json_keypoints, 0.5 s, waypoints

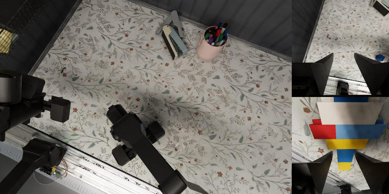R 157 18 20, -11 -21 -97, 86 -51 1, 57. L 178 335 180, 52 10 -85, 17 -99 -1, 54. Camera 152 4 743, 25 11 -96, 41 -91 0
{"right": {"points": [171.1, 42.5, 136.6, 124.5, 37.2, 19.7, 190.4, -1.7, 20.3]}, "left": {"points": [115.7, 323.1, 282.5, 183.7, 298.3, 180.0, 171.4, 370.8, 180.7]}}

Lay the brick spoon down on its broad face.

{"right": {"points": [143.7, -4.4, 218.2, 115.8, 23.2, 98.6, 181.3, -15.4, 98.6]}, "left": {"points": [115.8, 323.0, 282.7, 183.7, 298.0, 180.1, 171.3, 371.1, 180.8]}}
